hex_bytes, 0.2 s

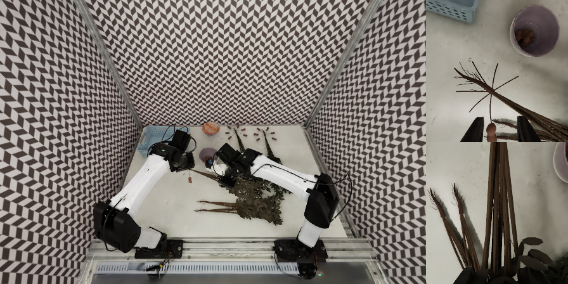R 33 740 368, -32 94 13, 37 0 93, 50. L -133 692 424, 12 92 38, 97 -19 16, 33. Camera 888, -2 78 63, 100 2 0

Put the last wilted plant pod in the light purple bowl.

80080080080080080080C72E7EA7D97F882C803A53
